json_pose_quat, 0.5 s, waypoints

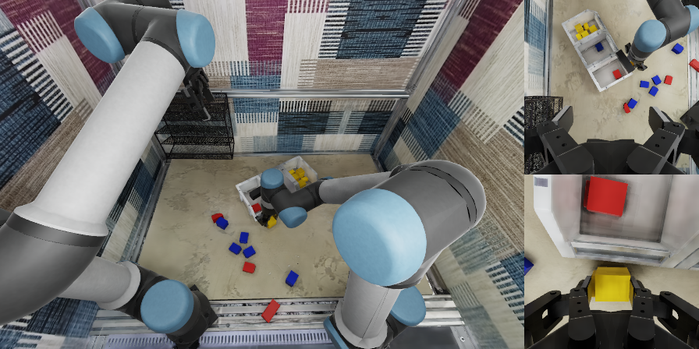R 335 19 35, -1 0 -100, 58 -82 0, 40. L 440 199 520, 0 -28 -96, -100 0 0, 85. Camera -106 57 884, 63 -1 -77, -2 -100 -1
{"right": {"position": [0.335, 0.019, 0.035], "rotation": [0.001, -0.953, -0.304, 0.003], "gripper": 0.040}, "left": {"position": [0.440, 0.199, 0.520], "rotation": [0.100, 0.701, -0.699, 0.098], "gripper": 0.085}}

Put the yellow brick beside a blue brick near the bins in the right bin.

{"right": {"position": [0.349, 0.011, 0.092], "rotation": [-0.001, -0.937, -0.349, 0.001], "gripper": 0.000}}
